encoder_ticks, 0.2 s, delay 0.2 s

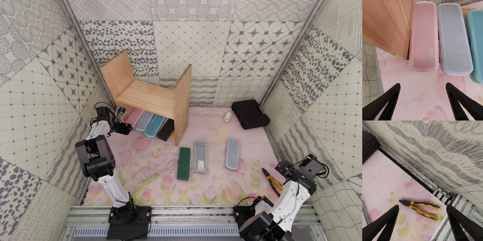R joints -51 44 36 -42 0 -1, 152 -485 152, 41 -50 -76, -77 -64 0, 92. L joints 21 109 82 -32 21 33, 461 414 113, 57 -19 -80, -31 -95 0, 89. Camera -122 63 898, 63 -1 -78, 0 -100 1
1472,2546,2461,1571,2044,2036,92,2282,3292,2984,1682,2290,2429,89

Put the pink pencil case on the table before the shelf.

1472,2546,2461,1571,2044,2036,92,2279,3307,2979,1700,2286,2428,85
